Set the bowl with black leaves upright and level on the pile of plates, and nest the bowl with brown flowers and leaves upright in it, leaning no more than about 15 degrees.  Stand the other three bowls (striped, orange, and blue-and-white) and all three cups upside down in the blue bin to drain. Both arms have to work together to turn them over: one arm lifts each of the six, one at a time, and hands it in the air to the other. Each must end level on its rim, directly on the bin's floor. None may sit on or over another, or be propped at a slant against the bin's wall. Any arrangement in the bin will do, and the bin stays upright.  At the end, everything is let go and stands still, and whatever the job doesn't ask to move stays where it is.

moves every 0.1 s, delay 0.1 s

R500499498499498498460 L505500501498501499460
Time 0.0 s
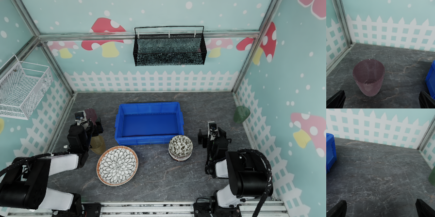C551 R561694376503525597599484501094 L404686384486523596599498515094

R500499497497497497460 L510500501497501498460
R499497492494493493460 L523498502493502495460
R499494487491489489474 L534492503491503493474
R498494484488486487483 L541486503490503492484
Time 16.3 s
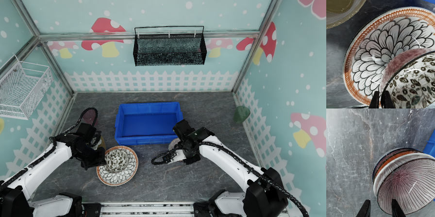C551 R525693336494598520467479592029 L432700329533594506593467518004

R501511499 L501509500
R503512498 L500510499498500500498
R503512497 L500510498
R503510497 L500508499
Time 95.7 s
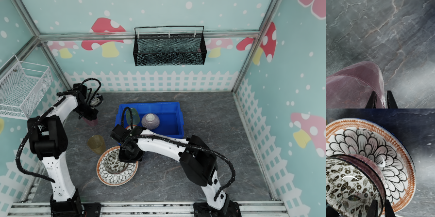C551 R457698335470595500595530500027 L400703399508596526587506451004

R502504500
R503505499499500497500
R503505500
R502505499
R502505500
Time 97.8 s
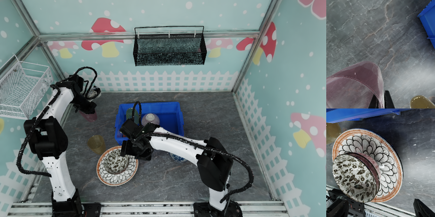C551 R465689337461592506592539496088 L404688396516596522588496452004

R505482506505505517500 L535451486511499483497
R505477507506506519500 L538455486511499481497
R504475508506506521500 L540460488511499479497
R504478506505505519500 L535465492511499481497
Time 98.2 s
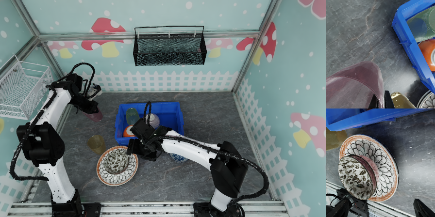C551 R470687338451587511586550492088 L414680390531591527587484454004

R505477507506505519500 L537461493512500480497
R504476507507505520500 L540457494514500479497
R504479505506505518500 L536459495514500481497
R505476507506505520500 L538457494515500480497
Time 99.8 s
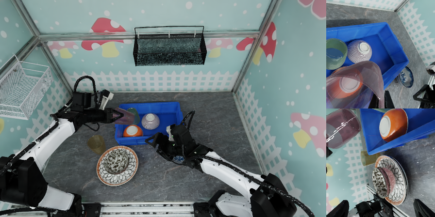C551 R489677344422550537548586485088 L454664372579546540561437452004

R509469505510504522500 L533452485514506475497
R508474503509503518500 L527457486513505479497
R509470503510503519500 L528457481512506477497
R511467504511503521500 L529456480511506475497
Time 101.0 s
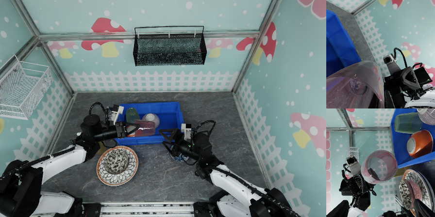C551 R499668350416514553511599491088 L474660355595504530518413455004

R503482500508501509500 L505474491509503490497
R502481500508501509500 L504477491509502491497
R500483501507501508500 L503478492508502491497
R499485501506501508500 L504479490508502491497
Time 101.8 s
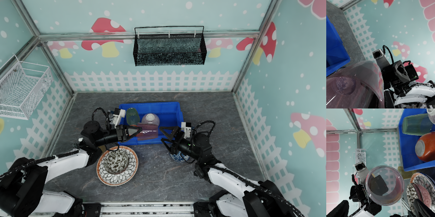C551 R499666352416507555504600494088 L477659351596496526508410457004

R501488496505500505500 L500480499510499496497
R501488495505500504500 L499480499510499496497
R501488495505500504500 L499481499509499496497
R501489497505500503500 L499484498508500497497
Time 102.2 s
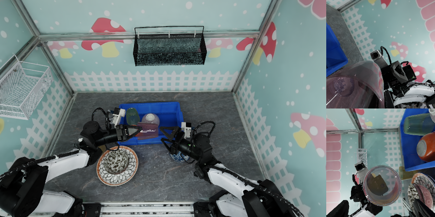C551 R499665352416505555503600495088 L477657351596494526507412454004

R501490498504500503500 L499487499506500498497
R500494500503500501500 L500491499504500499497
R500497500 L500493499503500499497
L500495500
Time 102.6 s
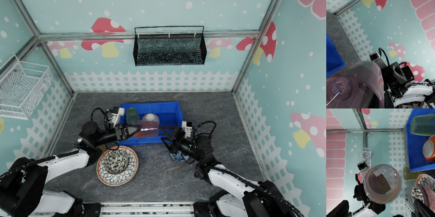C551 R499663352416501555500600498088 L477655351596491526505413451004

L500497500
hold
hold
hold
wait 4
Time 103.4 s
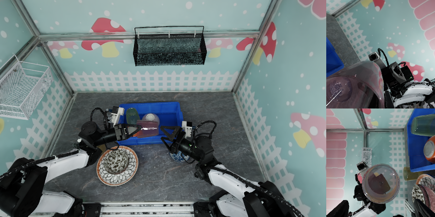C551 R499662351416501555500600499088 L477654351596490526505414449004

R498502502
R496501504499500498500
R491499508
R487496511500500498500
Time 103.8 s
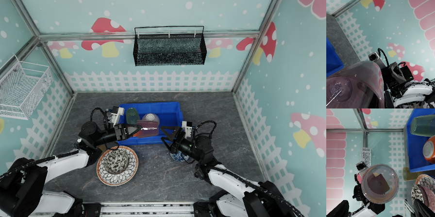C551 R499663352416502555501600499088 L477654351596490526505414449004

R487494511
R488495509
R489497508
R489498507500499499500
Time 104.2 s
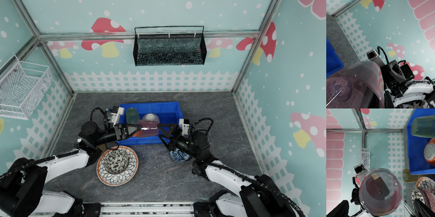C551 R495662355416503555503600498088 L477654351596490526505414449004

R489496507
R491494506
R490496505
R490498505
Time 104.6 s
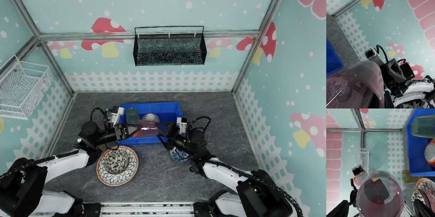C551 R493662356416504554504600498088 L477654351596490526505414449004

R492497505
R494495504
R496493503
R496493502
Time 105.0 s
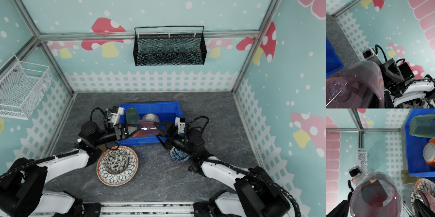C551 R492664357416505554505600497088 L477654351596490526505414449004

R496493502
R496493502
R497494501
R498495501
R499496500
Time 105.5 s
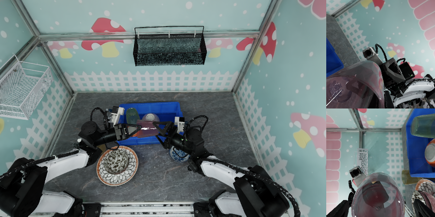C551 R491663357416505554504600498088 L477654351596490526505414449004

R499497500
R500498500
hold
hold
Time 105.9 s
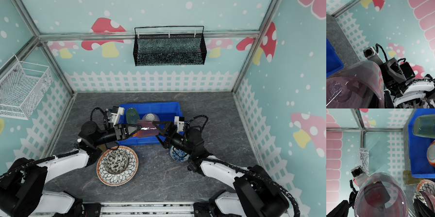C551 R491662357416504554504600499088 L477654351596490526505414449004

hold
R500500500499500500460
R500500500499500500460
R500500500499500500460
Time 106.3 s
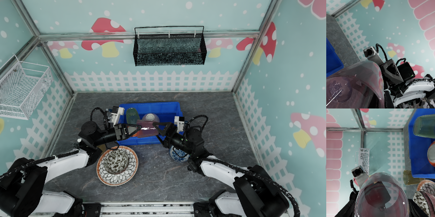C551 R491662357416504554504600499063 L477654351596490526505414449004

R500500500499500500460
R500500500499500500460
R500500500500500500460
hold
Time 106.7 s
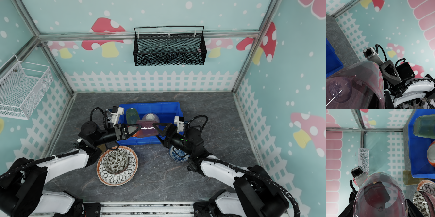C551 R491662357416504554504600499063 L477654351596490526505414449004

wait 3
L500501500499500500525
L500501500499500500525
L500501500499500500517
hold
hold
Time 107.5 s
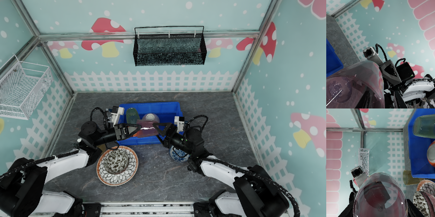C551 R491662357416504554504600499063 L477654351596490526505414449028

hold
R505500501 L493501498
R510500502500500499490 L485502497
R516501505501498494490 L474507491503502504500
R522502508502498490490 L466516486505505507500
R518502510503496486490 L479523485509509512500
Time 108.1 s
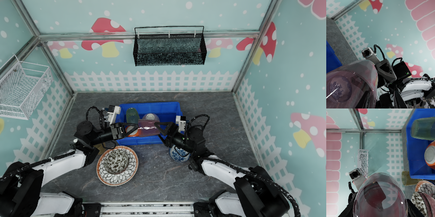C551 R495662360417506555507600499063 L470652350596489526506416446028

R511505508503494484490 L497527485511513515500
R505509507502492482490 L511530486513516517500
R504513506501492481490 L515526489516517517500
R505516507501493481490 L516526491517517517500
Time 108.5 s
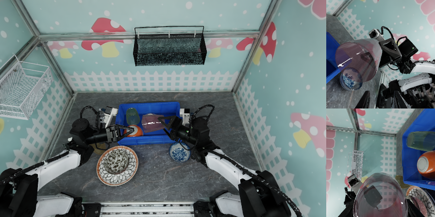C551 R498658365417515553520598505063 L470655347599500515510426433028

R505520508500493481490 L516531492515516518500
R505521508499493481490 L516533491514516518500
R505519508499493481490 L515534489514516518500
R506517507500493481490 L514535488514516518500
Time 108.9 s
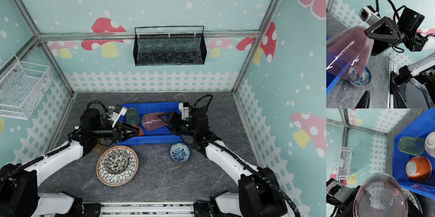C551 R499660369418528550537593508063 L475659347599514502510443419028

R507517506500493481490 L513535487513516518500
R507518506500493481490 L512535489513515518500
R507519507500493481490 L511534489514515518500
R508519507500494481490 L510534489514515518500
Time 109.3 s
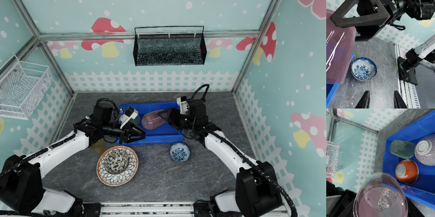C551 R499660373421539547551585514063 L481664345595530491504459409028

R510518508500494481490 L509534489514515518500
R511518508500495481490 L509533489514515519500
R511517509500495481490 L509533490513514519500
R511518508500495481490 L508532490513514519500
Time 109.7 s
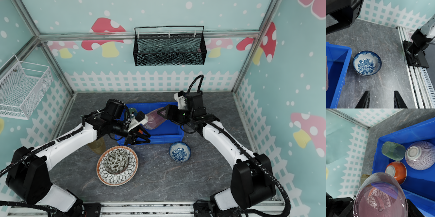C551 R500661377426550545563575521063 L486669344588546485496477403028

R511518508499495481490 L507532491513514519500
R512518508499496481490 L507532492514514519500
R512518508499496481490 L507532492514514519500
R511518508500496481490 L507532492514514519500
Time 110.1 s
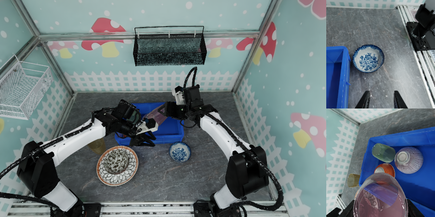C551 R501662382434560544574562526063 L490674342577562484484494401028

R511518507499495481490 L507531493514514520500
R510517507499495481490 L506531494514513520500
R510516508499495481490 L506530495514513520500
R510516508500495481490 L504531495514513520500
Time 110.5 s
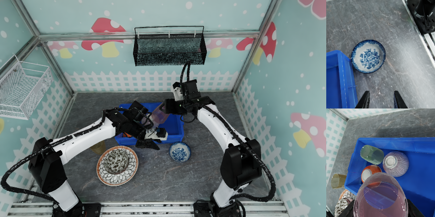C551 R503663388443569545582548531063 L495678341565575487471509405028

R508516507500495481490 L505531496514513520500
R507516508499495481490 L504531496514513521500
R507515509499496481490 L504530496514513521500
R508514512500497481490 L504530496514513521500
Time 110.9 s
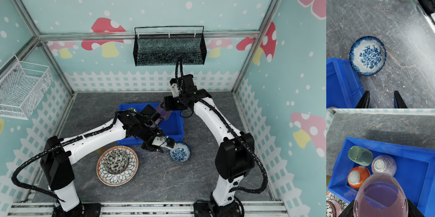C551 R504663394453575547588532536063 L500682340551586494456520413028

R509514513500497481490 L503530496514512521500
R508513517500498481490 L502531497515512521500
R508512519500499482490 L501530498514512521500
R507514511499500486490 L497526500510508517500
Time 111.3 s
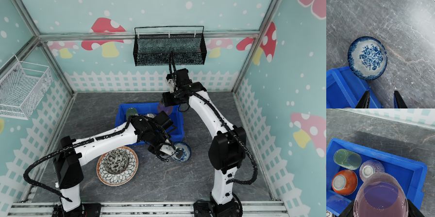C551 R505663402465579551591515539063 L505686339537593504441527424028

R507517508498501488490 L496525501508507515500
R506517506497501490490 L494525501506505514500
R504515510498501491490 L496525501505505513500
R503516508498501492490 L497524499504505512500
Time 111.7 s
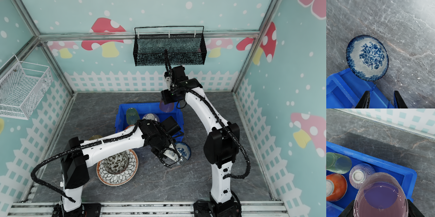C551 R506664407472580553592506538063 L507689340530595512434529430028

R503516505497501493490 L496523498503504511500
R502514501496501495490 L495520498501503510500
R502514500496501496490 L495521499500502509500
R501515499496501496490 L495522499500502509500
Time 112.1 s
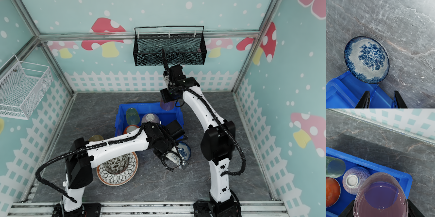C551 R506665410476580555593502537063 L508691340526595516431530434028

R501517499496501497490 L495524498500502509500
R501517500497501497490 L496524497500503509500
R501515499497500498490 L496521497499502507500
R500514498497500498490 L496518499499501506500
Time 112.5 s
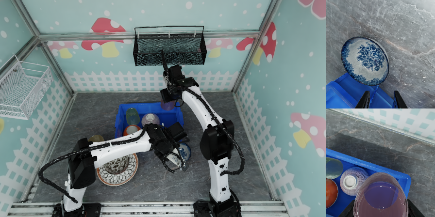C551 R506666410478581555593501536063 L508693340523596517428529436028

R500514498497500498490 L495515499499501505500
R500514498497500498490 L495515499498501505500
R500514498497500498490 L496515499498500505500
R499514498497500499490 L496515498498500505500
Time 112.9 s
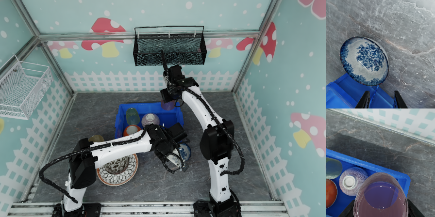C551 R506666410479581555593500536063 L508694340522596518428528437028

R499514498497500499490 L496514498498500504500
R500512498497500499490 L496509498498500503500
R500508499 L496505498
R500503499 L496504498
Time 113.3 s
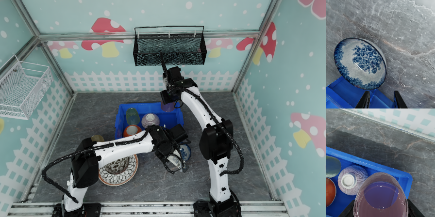C551 R506670410479582553593500536063 L508696340520596517427526437028

L496504498
L497503498
L497503498
R500498499 L498503499
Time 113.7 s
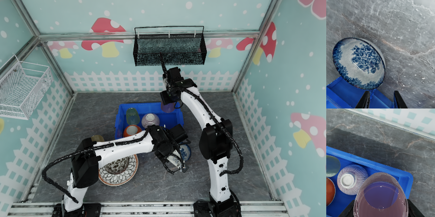C551 R506670410480583552593500536063 L507696340519597516427525436028

R501498499 L498502499
R500498499 L499502499
R501498500 L499502499
R500497500 L499502499
R500497500
R500497500
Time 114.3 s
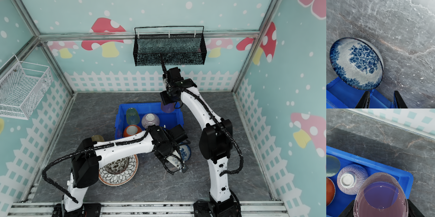C551 R506670410480583552593500536063 L507697339519597516427524436028

R500497500
R500497500
R500499501 L502500501
R499501503502500501490 L502501501
R499509503 L503505502
R499516502 L504508502
R499520501 L505511503
R499515503503500502490 L506512503
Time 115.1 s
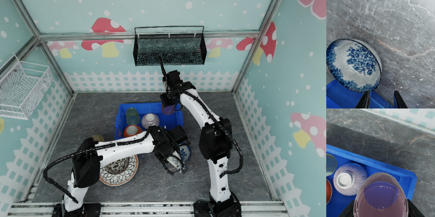C551 R506678409481585550593500536063 L507699339517597515427523436028

R498510504505500502490 L507512504
R497509505506500503490 L508511504502500498500
R498509505506500503490 L508510505502500498500
R497508505506500503490 L508510505
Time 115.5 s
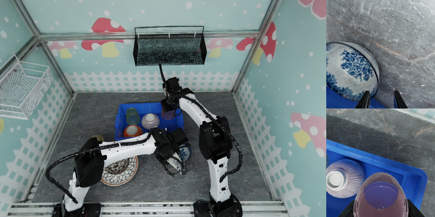C551 R507688409481585549593500536063 L507704339517598514426522436028

R497506505506500503490 L508510506
R497505506505500503490 L507510505
R497501505505500502490 L506508505
R497501504504500502490 L506506505
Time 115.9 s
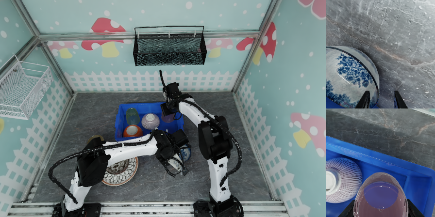C551 R506693409480584551593500536063 L508707340517598514426522436028

R498504503503500502490 L506504504
R499505501 L505503504
R499506501 L504504504
R499505501 L504504504502500499500
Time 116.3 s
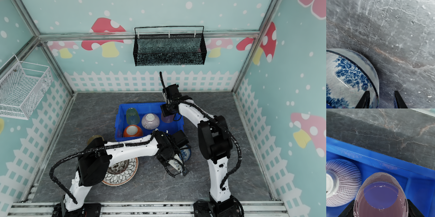C551 R506696409480583552593500537063 L509709340517597515426523436028

R499505501 L505504504
R499506501501500501490 L504503504
R499505500 L504502504
R499503500 L503501504
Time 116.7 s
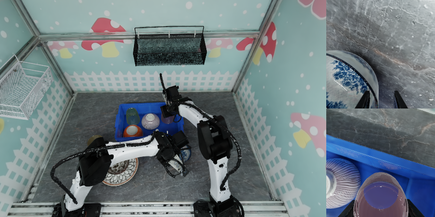C551 R506697410480583552593500537063 L509710340517597515426523436028

R499503500 L503500504
R499502500 L503500504
R499502500 L503500504
R499502500 L503500503
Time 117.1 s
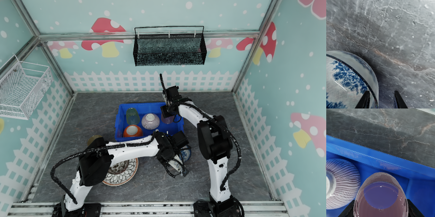C551 R506697410480583552593500537063 L509710340517597515426523436028

R500502500 L503500503
L501499503
L501500502
hold
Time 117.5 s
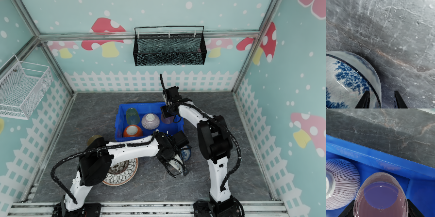C551 R506698410480583553593500537063 L510710341518597516427524437028

hold
hold
R500500500499500500514 L500499500500500501472
R500500500499500500514 L500499500500500500472
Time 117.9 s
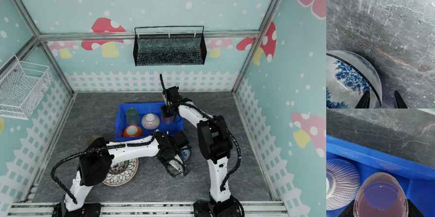C551 R506698410480583553593500537063 L510710341518597516427524437010

R500500500499500500513 L500499500500500500490
hold
hold
hold
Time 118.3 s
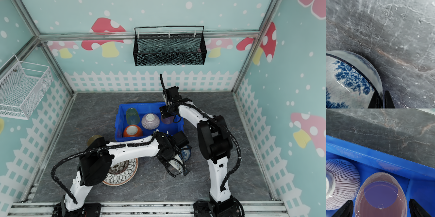C551 R506698410480582553593500536076 L510710341518597517427524437005

hold
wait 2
R501502499
R501503498
R501503499
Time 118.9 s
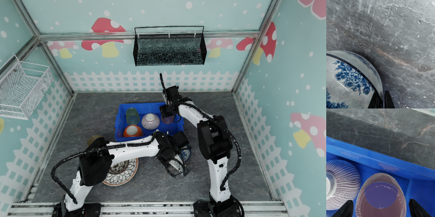C551 R506697410480583553593500536076 L510710341518597517427524437005

R500503499
R500502500
R500502500
R500502500
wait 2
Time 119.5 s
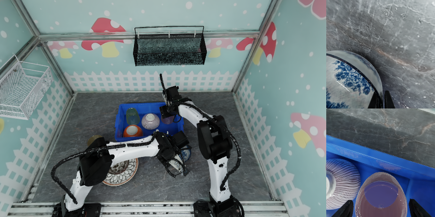C551 R506698410480583552593500537076 L510710341518597516427524437005

hold
hold
R500493500 L500491500
R500485500501501501500 L500484499500500498496
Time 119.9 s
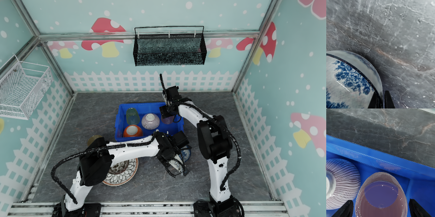C551 R506698410480583552593500537076 L509710341517597516426523437005

R497474496501503507500 L496473497501498491496
R495465493501504513500 L493463496502496482496
R493462488501506519500 L489457494502495475496
R491458485502507523500 L493452495503494468496
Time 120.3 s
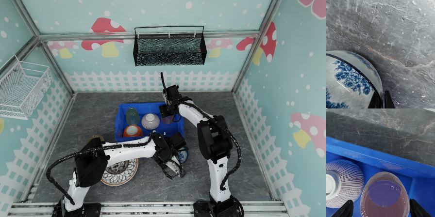C551 R504694408475582551594508534076 L502708336519597514427523435005

R491462482502507526500 L501452502504494463496
R491466484503507528500 L503455504504494462496
R492469485502507528500 L505457504504495461496
R491468486503506529500 L506455504503495460496
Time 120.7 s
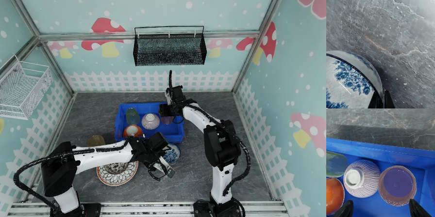C551 R503689401461577551592530525076 L495702334540590516439539431005

R490464486503506530500 L507452504503496459496
R490461484504505530500 L507449506503497459496
R490460482503504530500 L507447507502497459496
R491460481503503530500 L506446507502498459496
